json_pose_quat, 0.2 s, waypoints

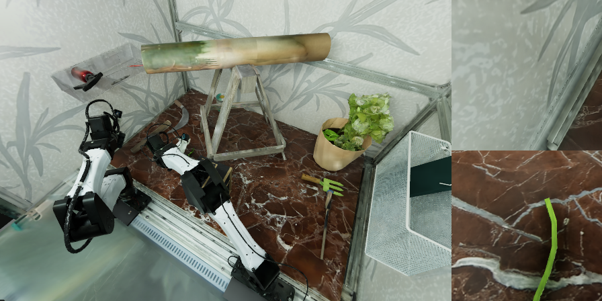R 262 224 28, 62 18 -76, 10 -98 -15, 29. L 144 497 150, 42 73 -53, 50 -68 -54, 22. Camera -117 -236 782, 54 32 -78, 51 -86 0
{"right": {"position": [0.262, 0.224, 0.028], "rotation": [0.090, -0.938, -0.021, -0.335], "gripper": 0.029}, "left": {"position": [0.144, 0.497, 0.150], "rotation": [0.370, -0.861, -0.157, -0.312], "gripper": 0.022}}

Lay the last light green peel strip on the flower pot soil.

{"right": {"position": [0.264, 0.224, 0.020], "rotation": [0.082, -0.937, -0.026, -0.339], "gripper": 0.030}, "left": {"rotation": [0.369, -0.861, -0.157, -0.312]}}
